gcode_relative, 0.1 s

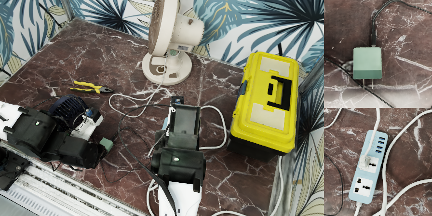R 222 -225 189, 55 25 -80, 41 -91 0, 49. L 134 -1 106, 47 -8 -88, -6 -100 5, 75. Camera -47 -305 750, 51 23 -83, 41 -91 0

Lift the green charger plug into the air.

T1 G91 G1 X0.0 Y0.0 Z0.0 A0.0 B0.0 C0.0 S49.7
T2 G91 G1 X0.2 Y-0.8 Z0.5 A-0.1 B-0.1 C-0.1 S76.0
